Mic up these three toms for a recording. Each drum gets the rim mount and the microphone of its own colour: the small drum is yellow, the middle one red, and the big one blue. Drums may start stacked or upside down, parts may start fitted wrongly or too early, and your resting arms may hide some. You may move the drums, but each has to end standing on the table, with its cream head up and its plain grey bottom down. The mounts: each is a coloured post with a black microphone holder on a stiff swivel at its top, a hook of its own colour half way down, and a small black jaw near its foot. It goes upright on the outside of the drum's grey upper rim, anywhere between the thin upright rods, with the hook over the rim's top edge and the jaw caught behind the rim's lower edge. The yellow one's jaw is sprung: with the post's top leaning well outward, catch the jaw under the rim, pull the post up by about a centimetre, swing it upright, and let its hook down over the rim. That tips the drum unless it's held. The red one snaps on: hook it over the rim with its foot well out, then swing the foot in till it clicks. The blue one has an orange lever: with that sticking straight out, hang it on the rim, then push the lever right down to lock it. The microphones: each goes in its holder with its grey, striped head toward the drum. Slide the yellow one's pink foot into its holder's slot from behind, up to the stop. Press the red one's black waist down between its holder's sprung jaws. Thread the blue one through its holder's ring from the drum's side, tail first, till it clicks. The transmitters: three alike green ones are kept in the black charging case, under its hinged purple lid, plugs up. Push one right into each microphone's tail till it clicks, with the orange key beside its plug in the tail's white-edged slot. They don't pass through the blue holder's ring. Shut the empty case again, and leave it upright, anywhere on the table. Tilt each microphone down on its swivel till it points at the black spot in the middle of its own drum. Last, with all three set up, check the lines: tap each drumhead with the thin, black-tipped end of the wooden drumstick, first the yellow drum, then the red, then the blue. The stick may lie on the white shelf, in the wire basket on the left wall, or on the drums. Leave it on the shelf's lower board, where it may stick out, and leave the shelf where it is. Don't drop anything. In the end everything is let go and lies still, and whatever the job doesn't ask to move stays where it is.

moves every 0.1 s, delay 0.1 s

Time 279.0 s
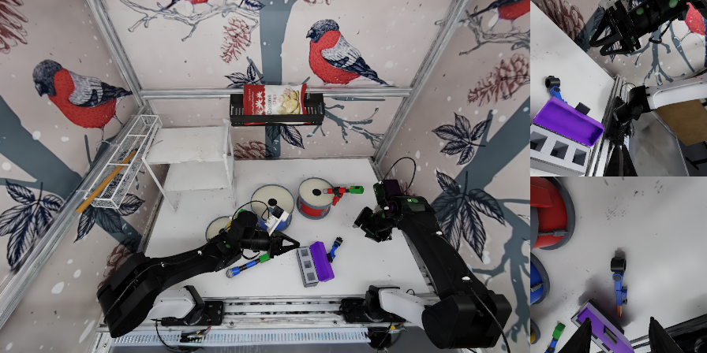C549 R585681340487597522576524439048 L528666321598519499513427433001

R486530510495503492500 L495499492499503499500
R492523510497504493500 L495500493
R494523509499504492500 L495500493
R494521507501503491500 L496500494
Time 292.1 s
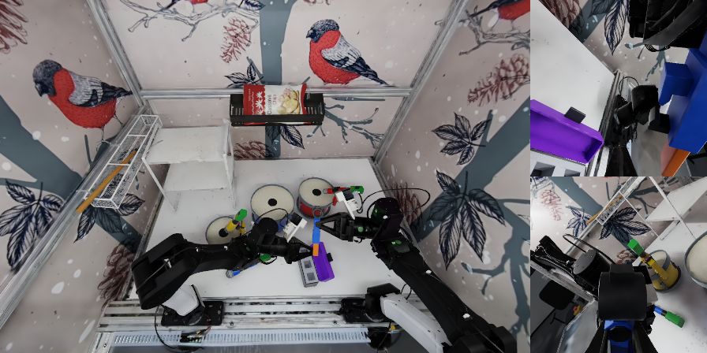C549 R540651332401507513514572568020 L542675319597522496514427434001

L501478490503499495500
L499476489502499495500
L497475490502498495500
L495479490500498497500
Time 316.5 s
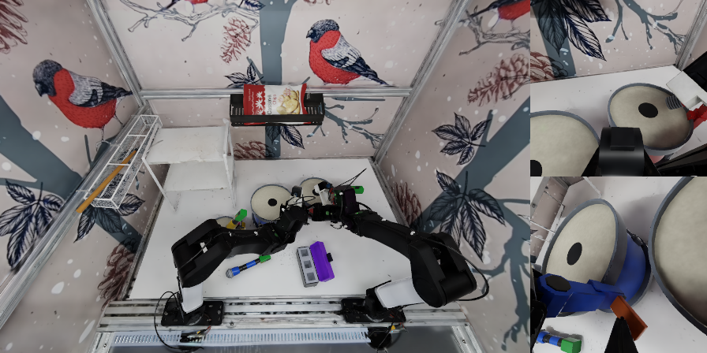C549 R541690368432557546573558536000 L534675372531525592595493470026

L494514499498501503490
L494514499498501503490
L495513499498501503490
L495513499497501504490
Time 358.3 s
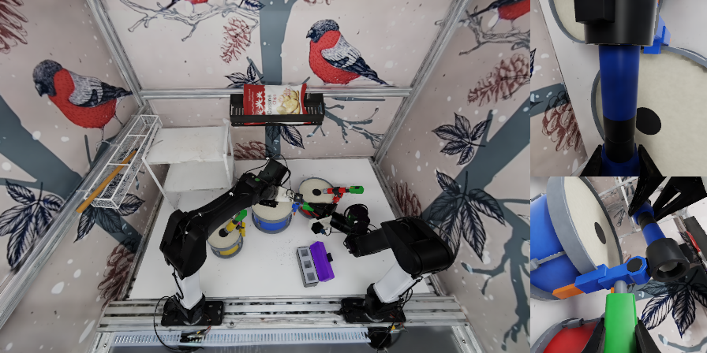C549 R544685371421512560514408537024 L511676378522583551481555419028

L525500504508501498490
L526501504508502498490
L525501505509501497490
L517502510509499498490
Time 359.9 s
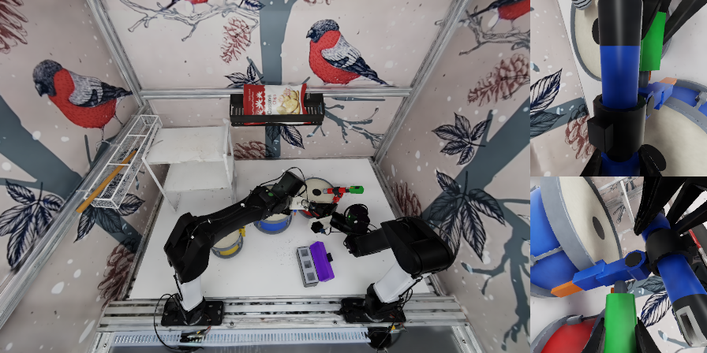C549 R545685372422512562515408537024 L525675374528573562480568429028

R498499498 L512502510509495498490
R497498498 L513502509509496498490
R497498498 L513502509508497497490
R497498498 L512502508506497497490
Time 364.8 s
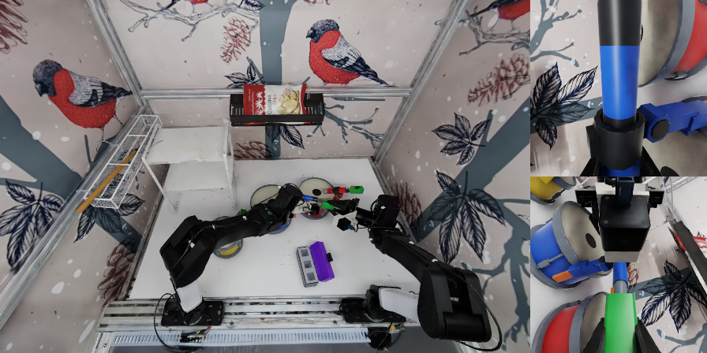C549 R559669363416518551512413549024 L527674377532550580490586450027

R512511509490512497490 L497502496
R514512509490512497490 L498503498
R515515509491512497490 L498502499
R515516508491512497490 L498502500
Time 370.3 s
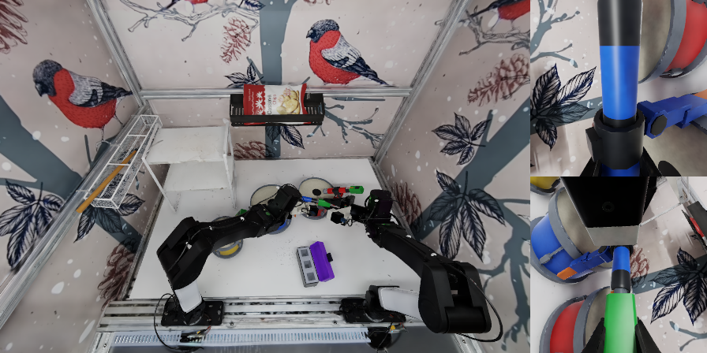C549 R556673367420527554510418556024 L526674376532551580489586450028

R489500502 L510502497
R491501501 L510502497
R493501499 L511502497
R495501498498499502490 L512502496
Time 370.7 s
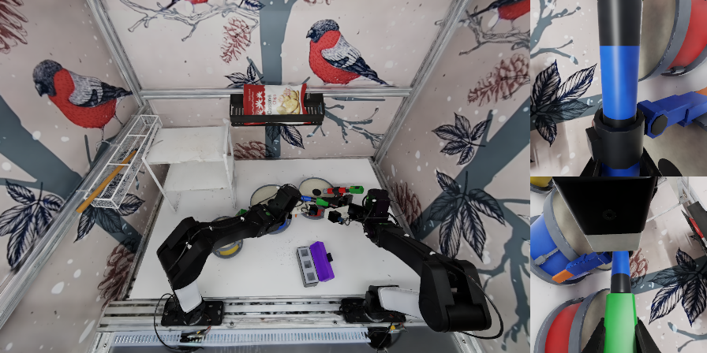C549 R555672368420527554510417556024 L525674377531551581490586450028

R496501498498499502490 L512502497
R499501497498499502490 L510502497
R502501496498499502490 L507501498
R504501495498499502490 L505501499
R506501495498499502490 L503501499
R506501495 L504501499
R504501495 L503501499
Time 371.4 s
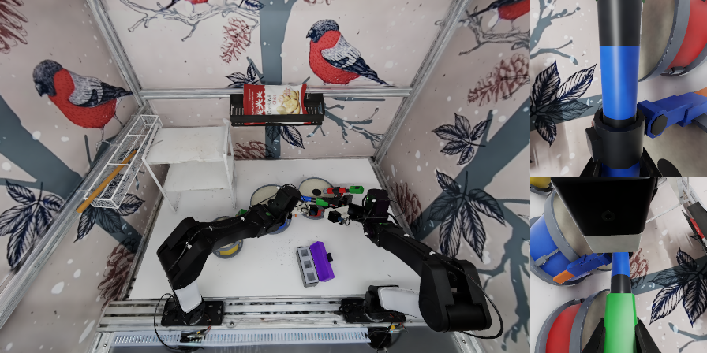C549 R555672368420527554510418556024 L526674376531551580490586449028

R503501495 L503500499
R503501495 L503501499
R503501495 L503501499
R503501495 L503500499
R503501496 L503500500
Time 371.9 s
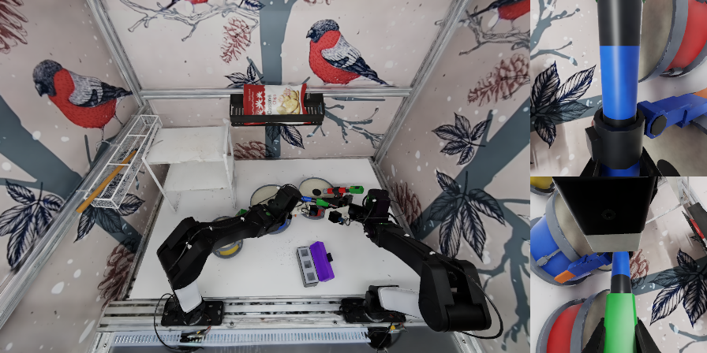C549 R555673368420527553510418556024 L526674376532551580490586449028

R502500496 L502500500
R502500496
R501500497
R501501497
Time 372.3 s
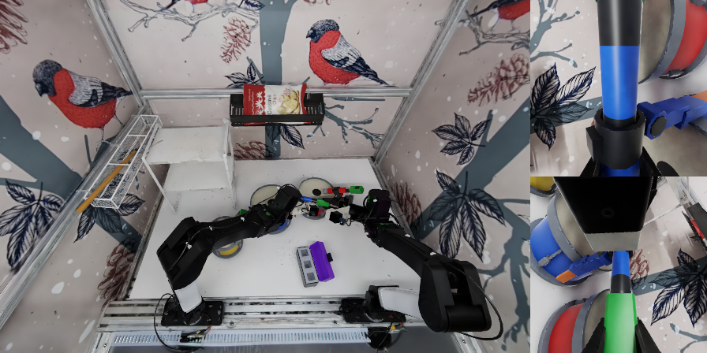C549 R556672367420527553510418557024 L527674376533551579490586449028

hold
hold
hold
hold
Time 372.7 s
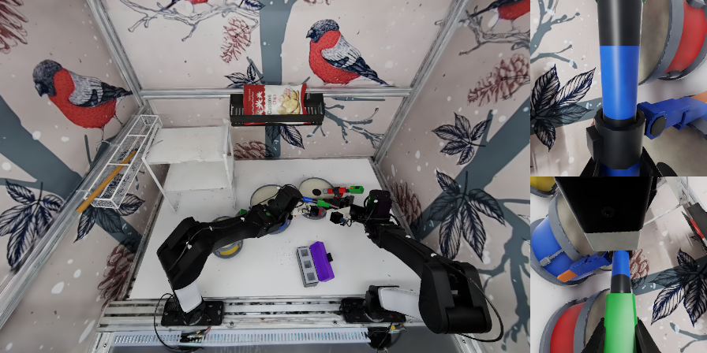C549 R556673367419526553511418557024 L527675376533551579489585449027

hold
R500500500 L500501500500500501490
R500499500 L499501500499500500490
L499501500499500500520
L499501500499500500520
L499501500500499500518
L501492505502498497500
R500499502502501498490 L501491505502497496500
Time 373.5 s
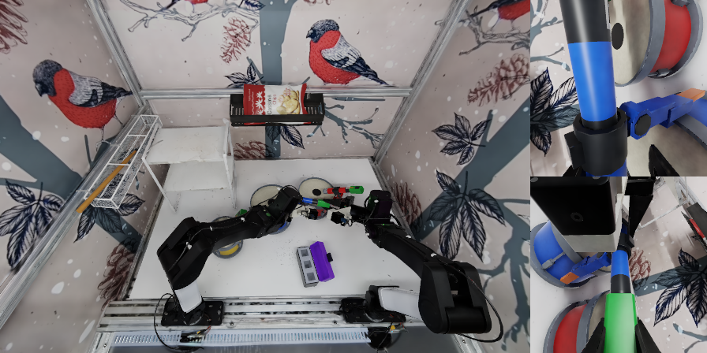C549 R556672366419526552512420559024 L526677374533555577485583447047

R500499502502501498490 L501491505503497496500
R500499502502501498490 L501491505503497496500
R501499502502501498490 L501491505502498496500
R501499502502501498490 L498486496502498496500
R501499503 L494480486502498497500
R501499503 L487468481504497493500
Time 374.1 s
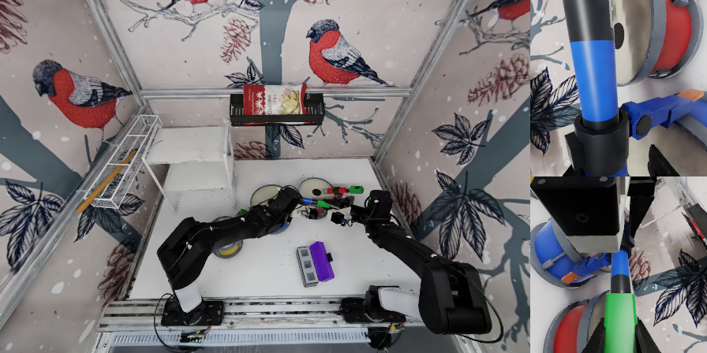C549 R556672366419526552511419558024 L526677374533555577487583446047

R502499503 L480456479505496490500
R502499503 L481453483506496488500
R501497504500502496490 L482447492507495483500
R500495504499502493490 L483446499508494480500
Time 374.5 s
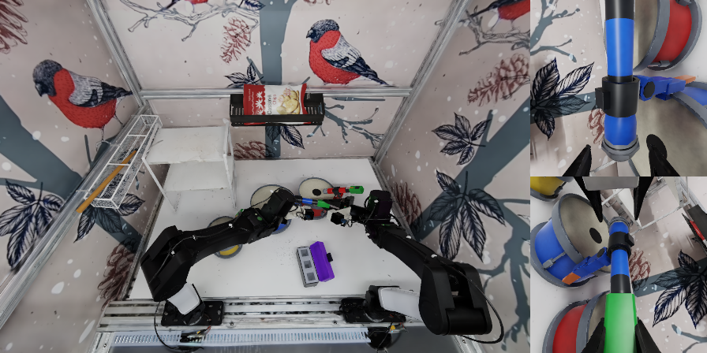C549 R556672366419527552510419558024 L520668368533550580495585448047

R500494504499502493490 L487454501507495482500
R498491503498501490490 L485450503509494479500
R498490502496501487490 L483445505510494476500
R498491502497501488490 L484448504510495478500
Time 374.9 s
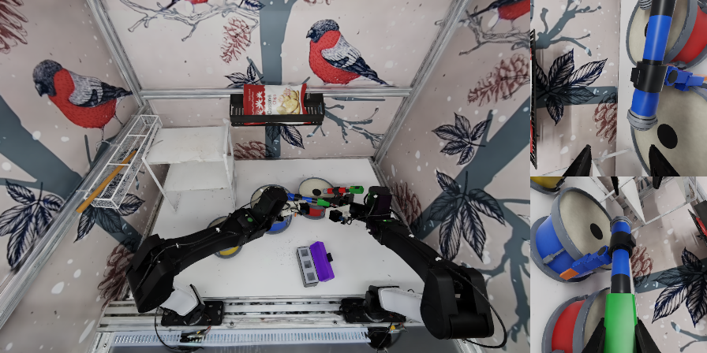C549 R555670367422535552503420560024 L514661368534544583509586450047

R498491501496501486490 L483441504512495476500
R498490501496502484490 L481439502512495474500
R497490501497501486490 L484447501511496477500
R497491502497501486490 L481444500512496475500
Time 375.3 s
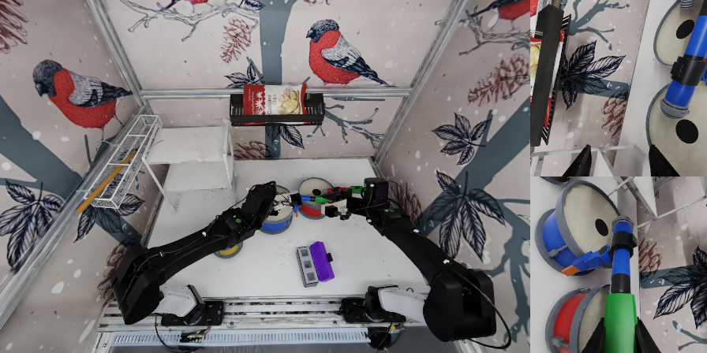C549 R553667367428548550492423563024 L507651369534533588527586457047

R497491503496501485490 L479443499512496474500
R496492504497501487490 L481449498511497477500
R495492504496501486490 L477444497512497475500
R495493504496501485490 L475444496512497474500
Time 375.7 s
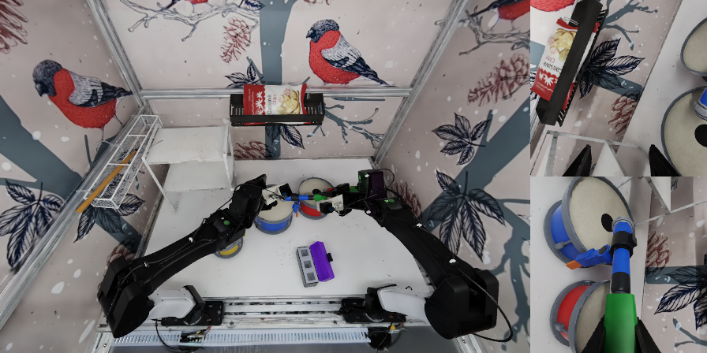C549 R552664367436559549482427566024 L501642370533523592544582464047

R495493505497501487490 L478451496511497477500
R494494505496501486490 L476449494512497476500
R494494505496501485490 L473449493512497475500
R493495505496501487490 L475455493511497478500
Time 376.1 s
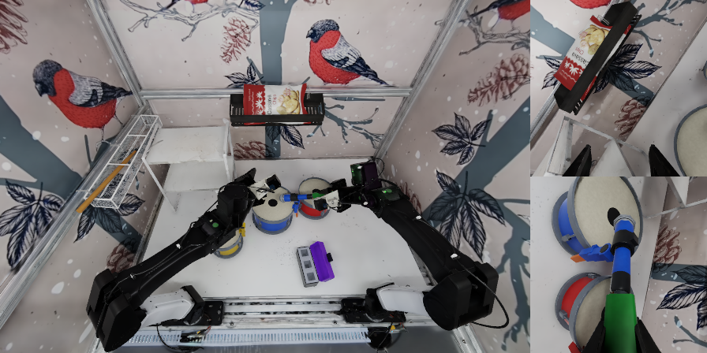C549 R550661368446570546472433569024 L492634369529513595560574471047

R493496505496501486490 L472452492511497476500
R493496505496501484490 L470453490512497475500
R493497505497501487490 L474459492510497479500
R494499504497501488490 L471459490511497477500
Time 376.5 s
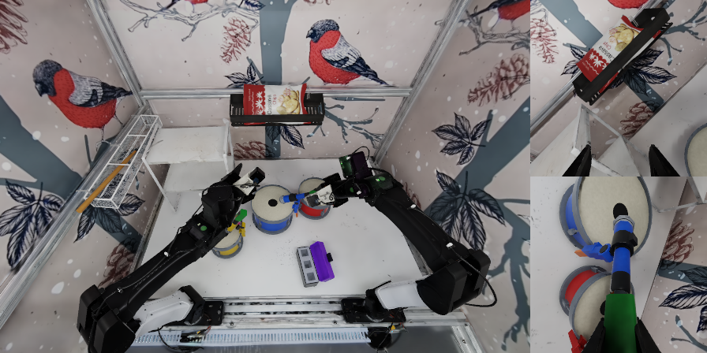C549 R547658369456579543463440571024 L482627369523504597575563480047

R496500504497501489490 L469458489511496476500
R496501504497501491490 L473463490510497479500
R497502504498501494490 L470462488511497478500
R499503503499501497490 L467464488511496476500
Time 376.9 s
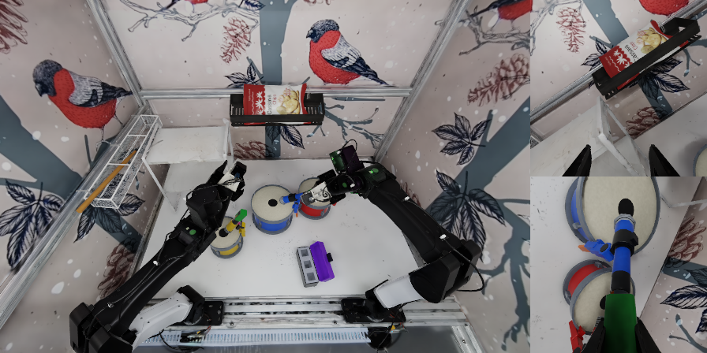C549 R546657369463583542458445572024 L474622367517497599586549487047

R499503503 L474470490510497481500
R498503503 L472469488510497479500
R498503503 L468469487510496477500
R498503503 L459471486510494474500
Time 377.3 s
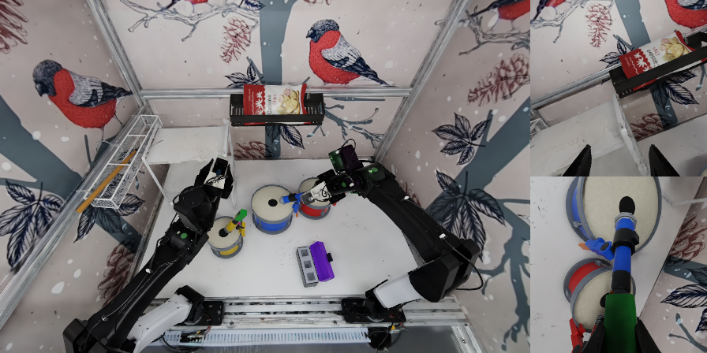C549 R546657369464583542457445572024 L463618366507492599594533496047

R498503502 L458471484510493472500
R498503501499500500530 L460476484509494473500
R498503500499500500530 L461481485508494473500
R498503500499500500525 L461487485507493474500
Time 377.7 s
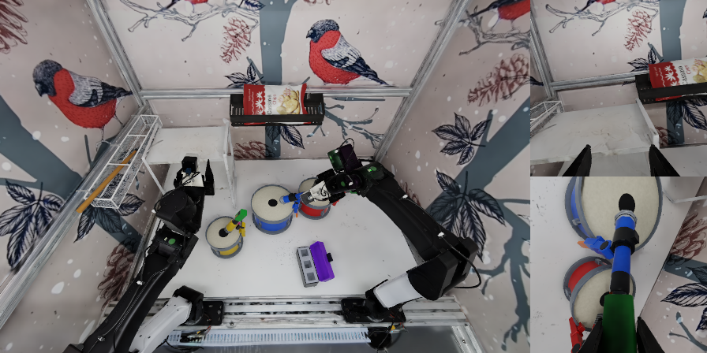C549 R546658370465584542457446573051 L448613363492485599599507509047

R499502500 L463490485506494474500
L465492485506494474500
L464493484506493474500
L466493483507493475500
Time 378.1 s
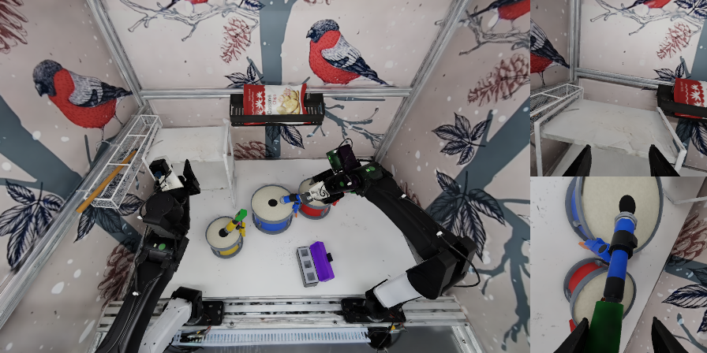C549 R546658370465584542458446573052 L435614360476487596596480521047

L467493482508492475500
L468492481509492476500
L468492480510491476500
L467491478511490477500
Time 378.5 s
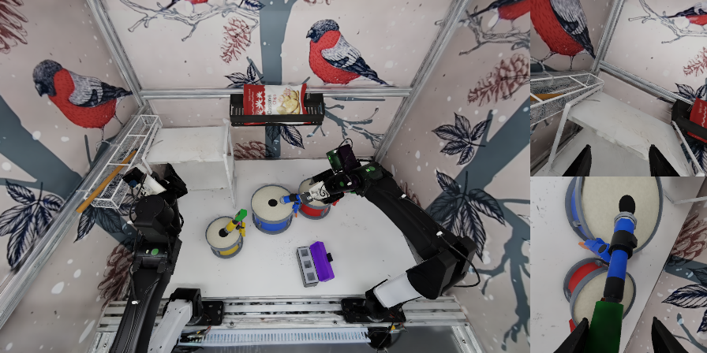C549 R546658370465584542458446573052 L423615354462490592584456531047

L469491478511490477500
L471491477511490478495
L472490475512490478495
L473487472514489479500
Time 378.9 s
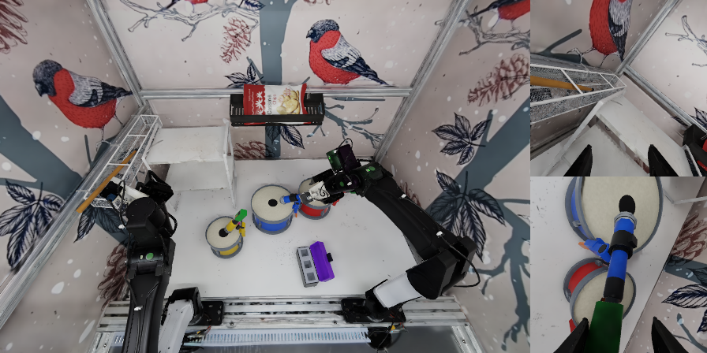C549 R546658370465584542458446573052 L412620349447497585566436539042

L475485471515489480500
L478486472516489481500
L479486472516489481500
L480487471517488482500
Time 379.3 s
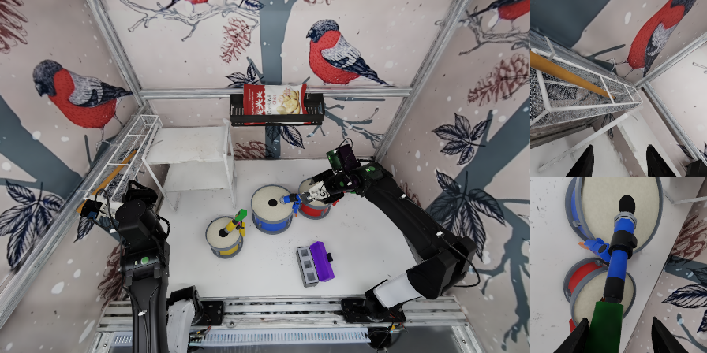C549 R546658370465584542458446573052 L403622342434503575544420542042

L481487470517487483500
L483487470517487484500
L484487469517487485500
L490484476515491490500
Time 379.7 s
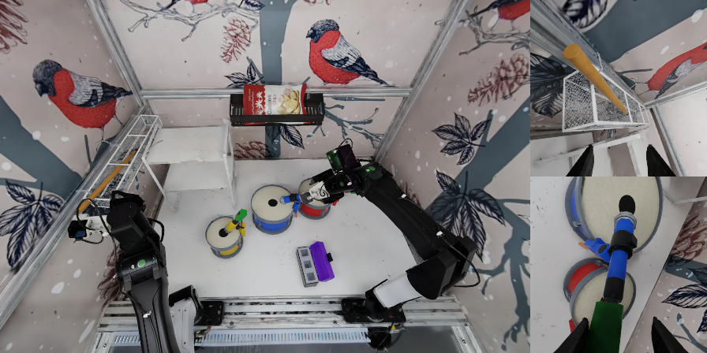C549 R546658370465584542458446573052 L395625334424510564520409537042

L493484478514492492500
L496484481513493494500
L495483481513493495500
L498481484511495497500
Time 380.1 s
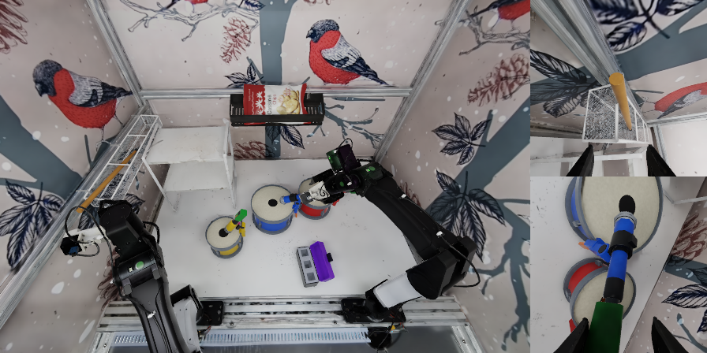C549 R546658370465584542458446573052 L392627329419515557505405531042

L497480488510496499500
L497479492509498501500
L496480495508498502500
L496480498507499502500
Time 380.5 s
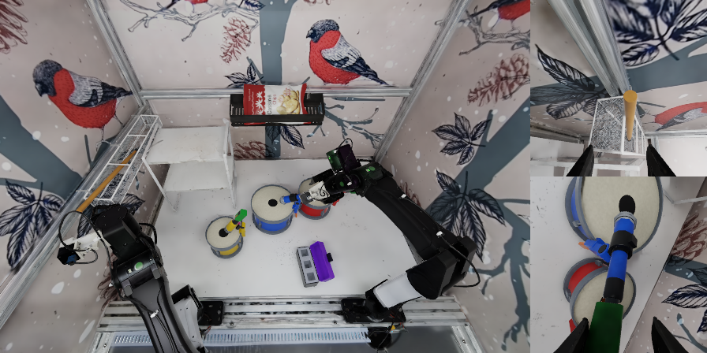C549 R546658370465584542458446573052 L389627325416516552498403526042

L496481500507500502500
L495480500507500502500
L498478499507501504500
L501476500506502505500
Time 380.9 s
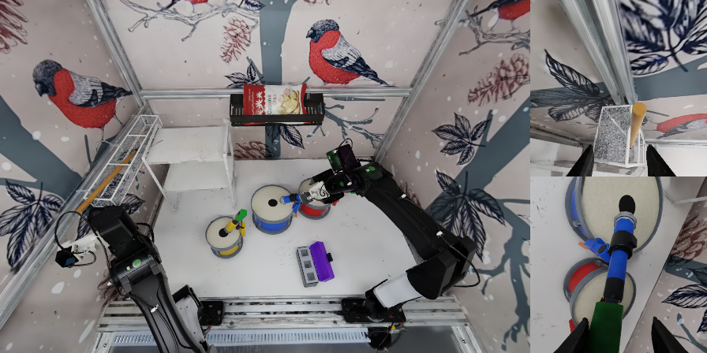C549 R546658370465584542458446573052 L386629325415519549493403525042

L503475501506503506500
L504475501505503506500
L504475501505502507500
L503474500505502507500
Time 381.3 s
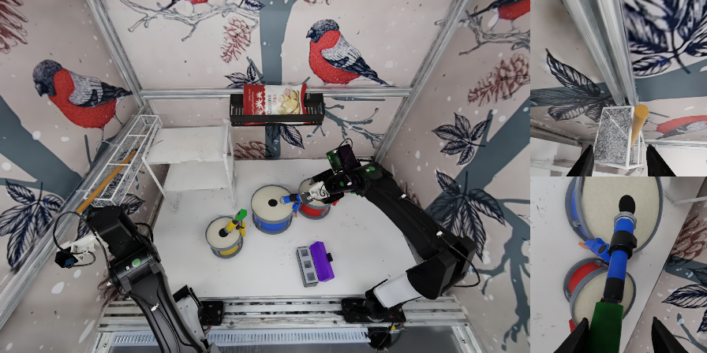C549 R546658370465584542458446573052 L386629325415518550493403524042

L503477500505502506500
L502482500503502505500
L502489500502501504500
L501495499
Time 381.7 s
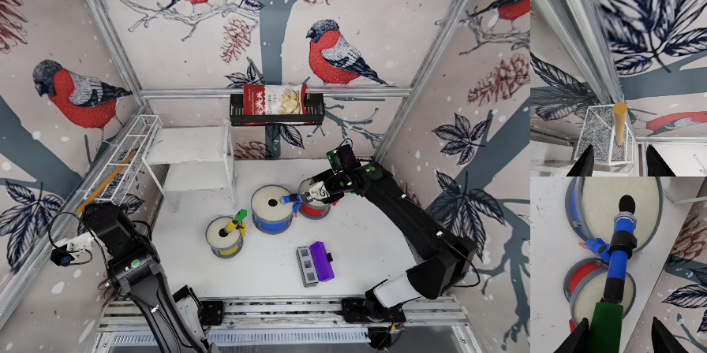C549 R546658370465584542458446573052 L387624325416513552497402520042

L501498499
hold
L500502500
L500503500
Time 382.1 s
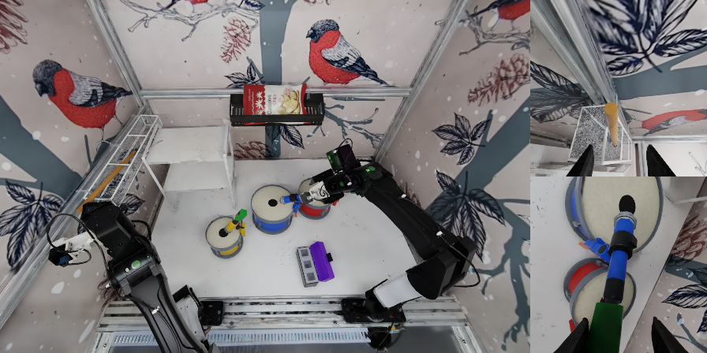C549 R546658370465584542458446573052 L387622325415511552499402519042

L500503500
L499503500
L499503500
L499503500
L500503500
L499503500
L499503500
L499503500
L500503500
L500503500
L500503500
R501501499502500502487 L499503500
R503501498503501504487 L499502500
R503500497505501507482
R503490497509501509489
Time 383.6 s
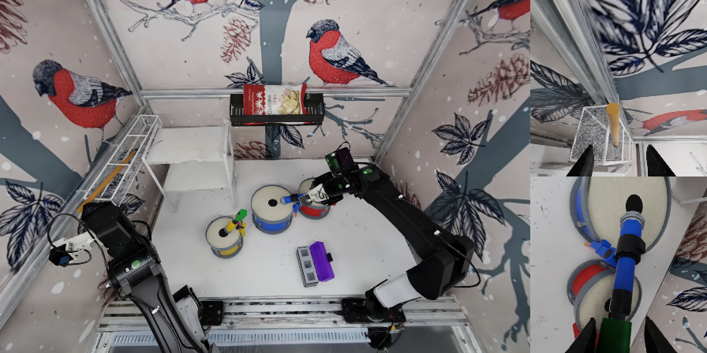C549 R546663369465585540457448574035 L387623325415511552499402519042

R503484499511502511494
R502483500511502511500
R499484502508501509470
R498485503506500506470
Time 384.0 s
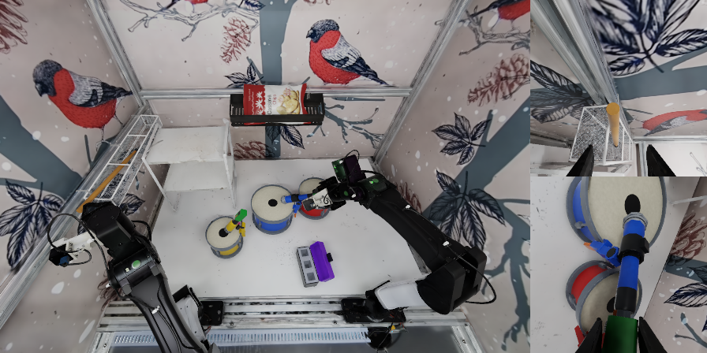C549 R548663368460580545462441571027 L387623325415511552499402519042

R498487502504500504478
R498488501504500504478
R498488501504500504478
R499489500503500503490
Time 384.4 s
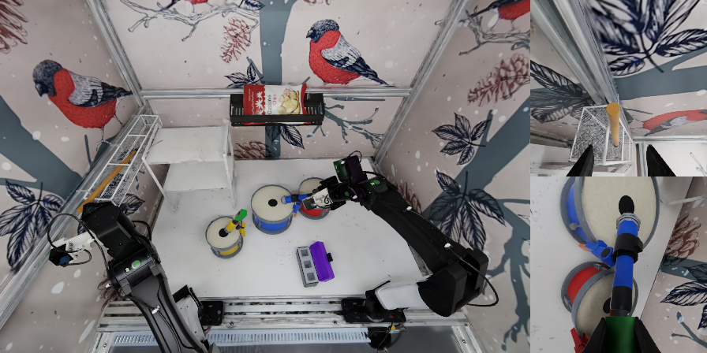C549 R547662368458578547464438570023 L387623325415511552499402519042

R498492500503500502490
R496495501
R494498500501500502490
R493502499500499501490
